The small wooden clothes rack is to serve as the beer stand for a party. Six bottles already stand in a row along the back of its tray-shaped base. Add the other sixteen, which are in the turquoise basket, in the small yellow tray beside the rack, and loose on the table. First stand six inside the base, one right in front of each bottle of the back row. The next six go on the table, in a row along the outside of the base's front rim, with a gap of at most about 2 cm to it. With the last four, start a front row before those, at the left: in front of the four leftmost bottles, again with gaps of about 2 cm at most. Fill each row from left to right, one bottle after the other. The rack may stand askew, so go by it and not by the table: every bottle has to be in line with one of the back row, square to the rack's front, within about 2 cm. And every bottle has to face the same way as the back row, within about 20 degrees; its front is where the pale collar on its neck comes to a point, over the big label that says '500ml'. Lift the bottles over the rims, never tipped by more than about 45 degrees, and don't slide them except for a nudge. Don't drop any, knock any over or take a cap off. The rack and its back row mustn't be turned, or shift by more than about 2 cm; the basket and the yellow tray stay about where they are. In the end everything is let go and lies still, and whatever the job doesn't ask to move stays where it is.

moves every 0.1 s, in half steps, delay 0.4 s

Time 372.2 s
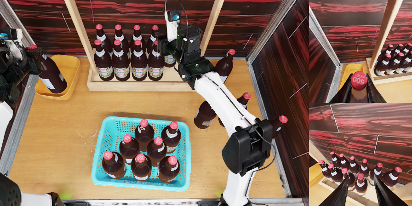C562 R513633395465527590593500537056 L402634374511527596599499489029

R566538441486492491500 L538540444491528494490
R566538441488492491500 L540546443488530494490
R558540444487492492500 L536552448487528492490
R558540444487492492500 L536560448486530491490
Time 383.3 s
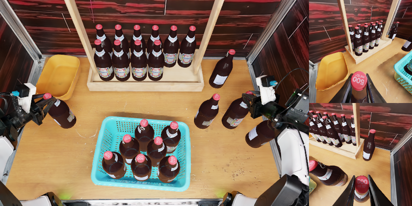C562 R592662349467547582592497539029 L411664345555525580582502443029

R485452503511494504490 L500506500
R485452503511494504490 L500506500
R485454503512494503490 L500504500
R486460501511492502490 L499504498
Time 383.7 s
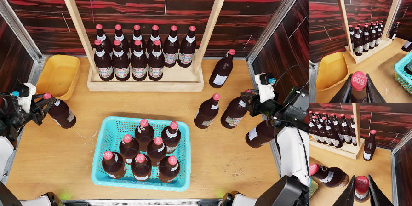C562 R590661350467548581592499538029 L411664345554525580582502443029

R487474500510492503490 L499504498
R491488502505494504490 L500504500
R496498501 L500504500
L500504500
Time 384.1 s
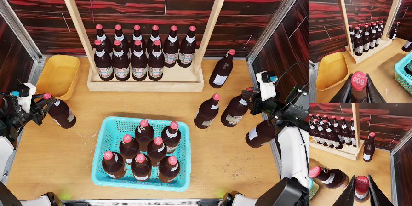C562 R590658350468547582593498537029 L411664345554525580583502444029

R502504503 L499504498
R502504503 L500504500
R502504503 L500504500
R502504503 L500504500
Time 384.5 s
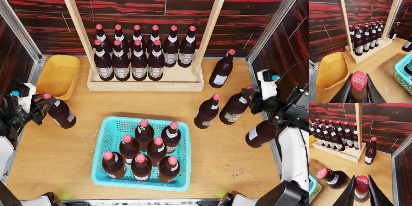C562 R588655350464544582592499540029 L411664345554525580583502444029

R502504503 L500504500
R501506502 L500504500
R503506500 L500504500
R503506500 L500504500
R500508500 L500504500
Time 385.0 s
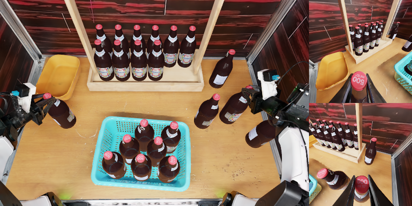C562 R588654350464543583592499540029 L411664345554525580583502444029

R502506499 L500504500
R502506499 L500504500
R500506500
R500506500
R502506499 L502504499
R496496508499502498490 L502504499500500500528
R490488517 L502504499500500500528
R480468537502508499490 L500504500500500500524
R476450555505514496490 L500494500
R487450547505514496490 L500488500507502502500
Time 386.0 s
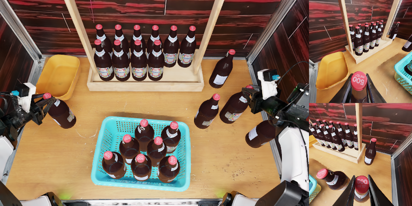C562 R588654350464543583592498540029 L411664345554525580583502444030

R490442554509518496490 L499478498507502502500
R494440562509522496490 L496470495507502502500
R494442566511526494490 L494466492507500502500
R483436572512526496490 L489450486507502502500
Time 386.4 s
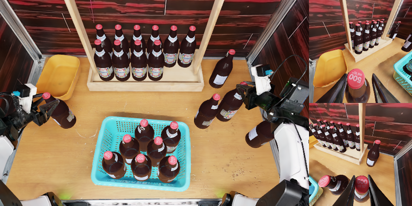C562 R584654353463545582591499541029 L411666344554527580583498444055

R478428571515526497490 L486434481510502503500
R486430565515526497490 L489430481510504503500
R486426565516528495490 L489426476508506504500
R484424566518530497490 L490426470507506502500
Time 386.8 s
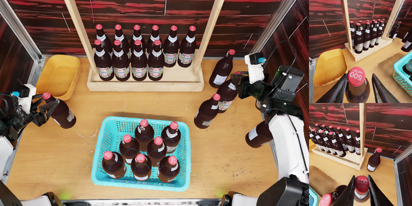C562 R577648362466544583592499538029 L410666344553528580584497445055

R493432558516530495490 L493434473507506502500
R488430561516530498490 L497440472502510503500
R485430563517530500490 L503446473498514504500
R499436553516528498490 L502456479501512504500
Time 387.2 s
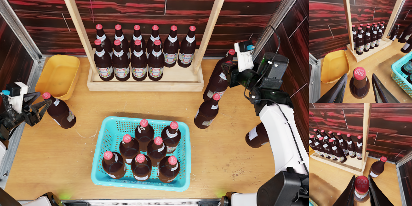C562 R569643370470544585594499534029 L407659341552527581584498446055

R494434552519528499490 L511466474495514504500
R492434553517530500490 L521476467490516503500
R486430562519532499490 L534468462488518507500
R479426565519530499490 L547468456487518510500
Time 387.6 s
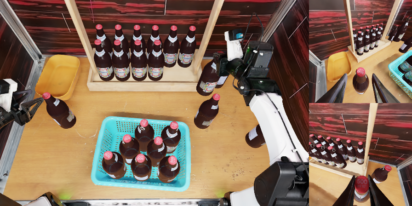C562 R562640377474543586595498530029 L405652339552528580584500446055

R484428556520530500490 L569482449484520512500
R493430548517530500490 L584490445481520514500
R507434537517530500490 L578488450485518513500
R511438534514530499490 L574486453487516517500
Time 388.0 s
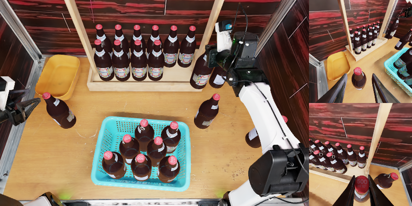C562 R554638386478542588597498525029 L406646335556534576580501440055

R511438534516528498490 L572492457487514517500
R514440532516528498490 L564492462489512516500
R507442532516526501490 L564494462489510516500
R503444530514524499490 L567498463488508514500
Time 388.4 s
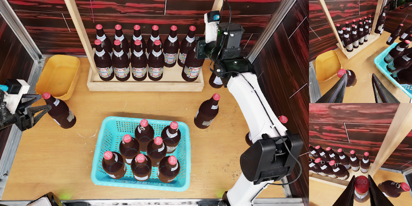C562 R546635392480541589597499523029 L416646329561542567574499433055

R507444527514524499490 L555498470488506511500
R505448526514522499490 L558500467488506511500
R503450525513522500490 L559506466484504512500
R513450520513522500490 L547506473487502510500
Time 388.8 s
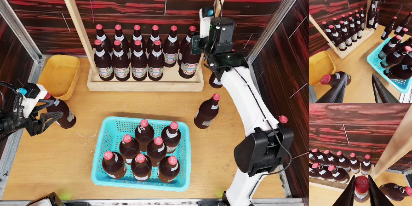C562 R542635397483542589598499519029 L429647323563552558567501426055

R510452520512522499490 L549504472489502508500
R508456521512520499490 L547506473488500511500
R507458522510520497490 L563508468488504514500
R505460524510520500490 L565506470490504513500
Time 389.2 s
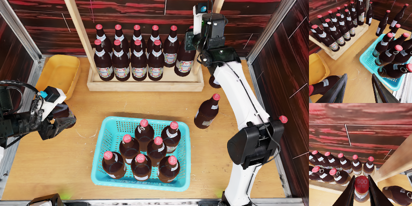C562 R538636401484544589598500518029 L441647318564559550561502420055

R507462520509520498490 L555504474491500514500
R509462516509518498490 L550502480492498513500
R516460511510518497490 L547498483497498512500
R520460507510520497490 L543492488498498511500
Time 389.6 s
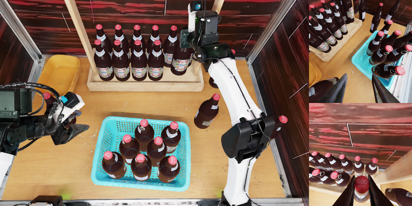C562 R534637404484545588598500518029 L450649314563565543556500417055

R526454505512520499490 L541490492500498510500
R529450506513520498490 L542488496500498510500
R529448506516520498490 L539488496500498507500
R529448506516520498490 L536486495500498507500
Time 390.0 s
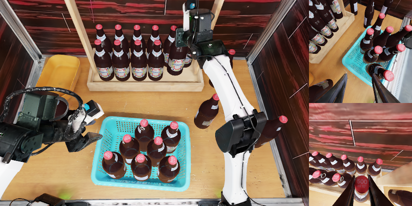C562 R530639406483548586598501519029 L461652307560573533550499413055

R531446505516520498490 L530486497502498506500
R531448505516520498490 L528486497501498504500
R529448506516518498490 L517486500
R525454504513516498490 L514486499501496502500
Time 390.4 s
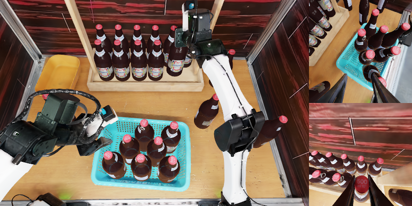C562 R530640406483549586598501519029 L468653304556577529546499411055

R520460503512512499490 L513486498501498502500
R514470502509508498490 L516484498
R508484501506504498490 L516486498503500500500
R503492500 L515488497503498500500
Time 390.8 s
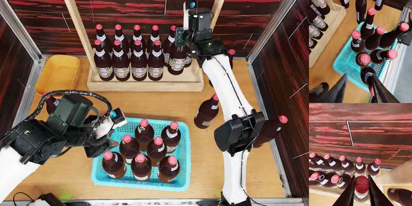C562 R532638407487547587599500515029 L473654302554580526544499410055

R500492500 L512486499
R499492498 L510484500503498500500
R499492498 L510484503
R499494498 L510484503
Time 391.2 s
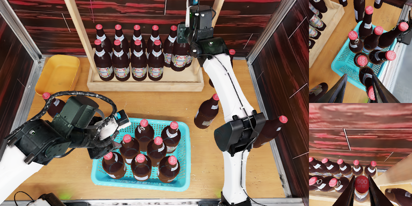C562 R534635407491544589599499511029 L475655301552581525544499410055

R499494498 L505484504
R499492498 L504482505
R499492498 L504482505
R499488498 L504482505
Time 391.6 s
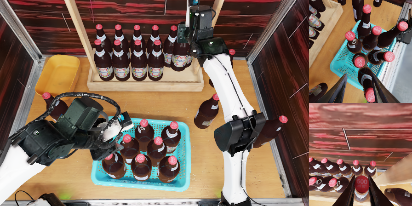C562 R534634407492544589599499510029 L477656300551583524543500410055

R499488498 L504482505
R499488498 L502484503
R499488498 L501490502
R499486498 L500496500
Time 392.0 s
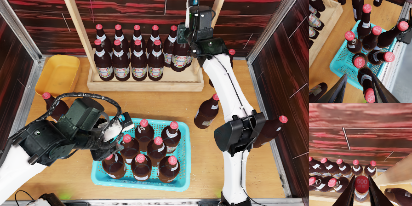C562 R534635407492545589599499510029 L477656300551583524543500410055

R499484498
R498486501
R498490501
R498494504
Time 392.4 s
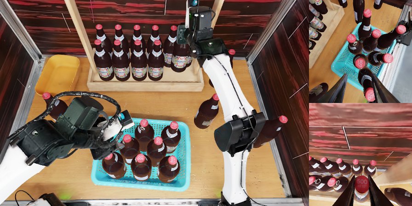C562 R534636407492545589599498510029 L477654301552582526544501410055

R498496504
R498496504
R495504504 L503502500502502496500
R494512505 L506504501504502492500
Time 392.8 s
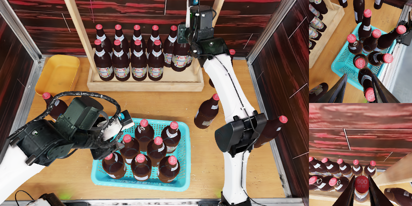C562 R534634407491544589599498511029 L477654301552582526544501410055

R488530504 L510510503504502489500
R482542503 L512516503506502488500
R481548504 L518518507504502489500
R480544507507502502490 L522520509504502489500
R484534509508504504490 L524518509503502490500
R488524511511506504490 L523522508503502490500
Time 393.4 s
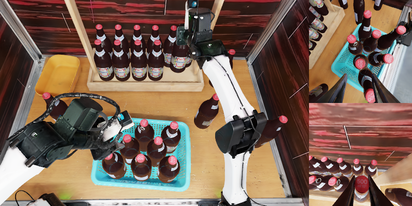C562 R533638407491545589599498511029 L478654301553580527544501410055

R492514513511506504490 L523522508501502492500
R495512514514508505490 L523526508500502493500
R497512512511508504490 L523524508501502494500
R498518511508508504490 L523528508
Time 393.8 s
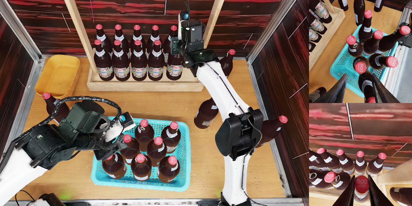C562 R529650406489548587599498514029 L479657302555579528544502410055

R502518509505506504490 L520530507
R504520509505506504490 L519528509
R506522508505506504490 L516526508
R508522507504506502490 L515524507
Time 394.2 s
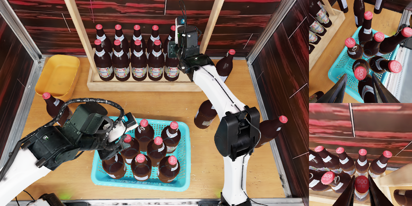C562 R527654407489545588599498514029 L482659303557577529544502410055

R508516507504506502490 L510522507499500498493
R506514505502506503490 L509520506499500498493
R508514504501506502490 L505518504500500500482
R507514502500506503490 L504518502498500501485
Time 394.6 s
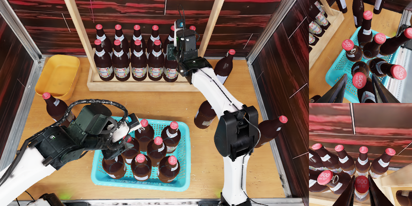C562 R526657407489544589599498513029 L484661304558577529543501410055

R507514502 L501516502498500501492
R507514502 L501516502
R506514501 L501514502
R506514501 L501508502
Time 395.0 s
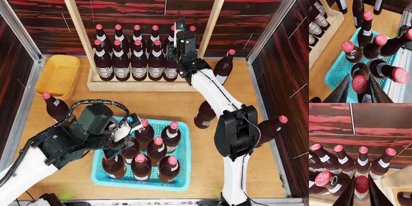C562 R526658408489542590599498513029 L485662304558576529543501410039

R506514501 L501504502500500500486
R504514502 L501500502500500500486
R503514500 L500500500500500500492
R500514500 L500500500500500500492
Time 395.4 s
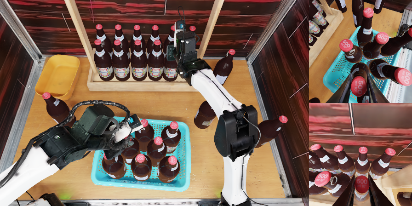C562 R526658408489542590599498513029 L485664304558577528543501410035

R500514500 L500500500500500500492
R500512500 L506486505504500495472
R500512500 L512476509508500491490
R500512500 L514468512510500487490
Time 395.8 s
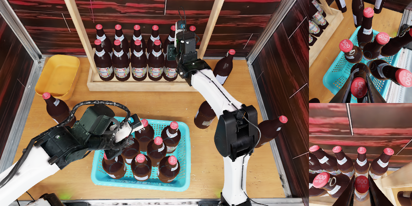C562 R527657408491541591599499510029 L485664304558576528543501410029

R500512500 L514468512510500487490
R500512500 L514468512510500487490
R500512500 L514468512510500487490
R500512500 L514468512510500487490
